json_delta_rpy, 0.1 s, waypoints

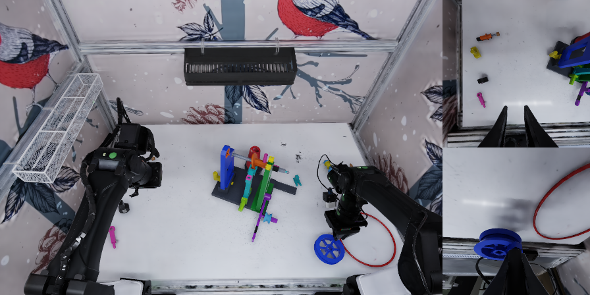R 172 -295 96, -26 -3 -96, 11 -99 0, 18. L 288 278 249, 42 0 -91, 0 -100 0, 26. Camera -126 71 876, 65 0 -76, -1 -100 0

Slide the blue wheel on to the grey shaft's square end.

{"right": {"position": {"x": -0.1, "y": 0.0, "z": -0.2}, "rotation": {"roll": -0.1, "pitch": -0.1, "yaw": 0.3}, "grip": 0.13}, "left": {"position": {"x": 0.2, "y": 0.4, "z": -0.2}, "rotation": {"roll": 0.4, "pitch": -0.7, "yaw": -0.4}, "grip": 0.27}}
